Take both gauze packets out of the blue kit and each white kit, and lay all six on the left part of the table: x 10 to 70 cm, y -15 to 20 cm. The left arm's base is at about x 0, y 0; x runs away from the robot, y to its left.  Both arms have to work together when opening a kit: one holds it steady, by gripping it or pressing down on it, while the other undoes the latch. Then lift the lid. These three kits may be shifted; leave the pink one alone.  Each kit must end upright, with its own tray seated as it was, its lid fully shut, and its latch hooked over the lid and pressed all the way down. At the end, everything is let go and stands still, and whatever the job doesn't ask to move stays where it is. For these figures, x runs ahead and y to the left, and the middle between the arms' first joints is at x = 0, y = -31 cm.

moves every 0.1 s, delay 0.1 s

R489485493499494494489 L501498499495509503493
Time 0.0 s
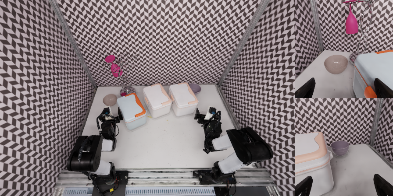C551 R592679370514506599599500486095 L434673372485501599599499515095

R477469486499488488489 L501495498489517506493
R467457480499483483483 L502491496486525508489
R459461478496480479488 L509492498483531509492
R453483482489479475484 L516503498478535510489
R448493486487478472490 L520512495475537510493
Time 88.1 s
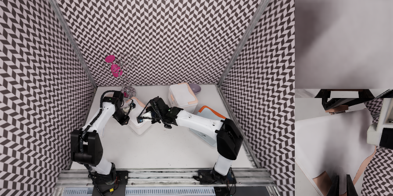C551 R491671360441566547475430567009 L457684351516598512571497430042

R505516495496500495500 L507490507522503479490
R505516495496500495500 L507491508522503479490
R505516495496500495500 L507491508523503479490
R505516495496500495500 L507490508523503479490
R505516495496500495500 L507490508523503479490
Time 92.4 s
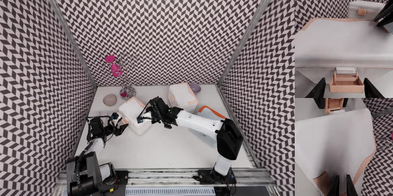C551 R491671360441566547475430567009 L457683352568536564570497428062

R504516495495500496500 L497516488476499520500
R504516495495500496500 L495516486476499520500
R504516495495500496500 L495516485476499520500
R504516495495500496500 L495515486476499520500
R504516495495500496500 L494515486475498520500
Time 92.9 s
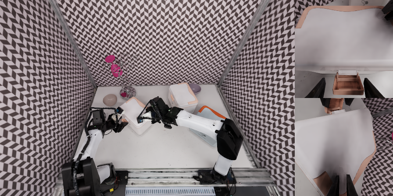C551 R491671360441566547475430567009 L457681353557562554570498429062

R504516495495500496500 L493514485476498521500
R504516495495500496500 L492512485476498521500
R504516495495500496500 L492511485477499521500
R504516495495500496500 L492510485477499521500
R504516495495500496500 L491509484477498521500
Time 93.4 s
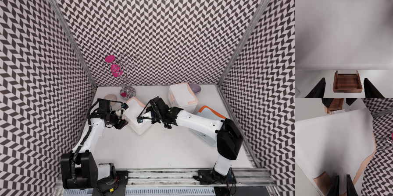C551 R491671360441566547475430567009 L457681352541583538570498429062

R504516495495500496500 L493507487479499519500
R504516495495500496500 L495504492481499518500
R504516495495500496500 L499505495485498513493
R504516495495500496500 L502506496489498509493
R504516495495500496500 L503508496491497506495
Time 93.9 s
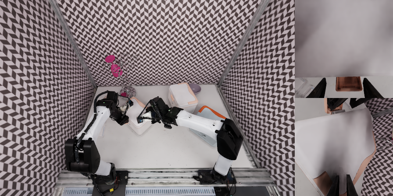C551 R491671360441566547475430567009 L458679354526594523569499427058

R504516495495500496500 L504507498493497505500
R504516495495500496500 L503505499495498504500
R504516495495500496500 L501505497496498503500
R504516495495500496500 L501505497497499502500
R504516495495500496500 L501505497497499502500
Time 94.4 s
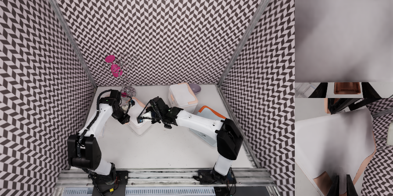C551 R491671360441566547475430567009 L459680354523595520570498429055

R504516495495500496500 L501505497497499502500
R504516495495500496500 L501505497497499502500
R504516495495500496500 L500504497497500502500
R504516495495500496500 L500503498
R504516495495500496500
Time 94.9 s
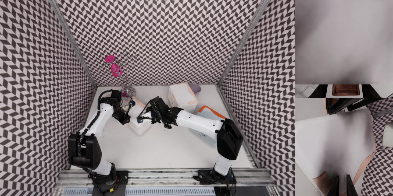C551 R491671360441566547475430567009 L459681354521596518570497429055

R504516495495500496500
R504516495495500496500
R504516495495500496500
R498499499497502498500 L500500500500500500471
R492482503498504501500 L500500500500500500471
R493477501500508506508 L500500500500500500484
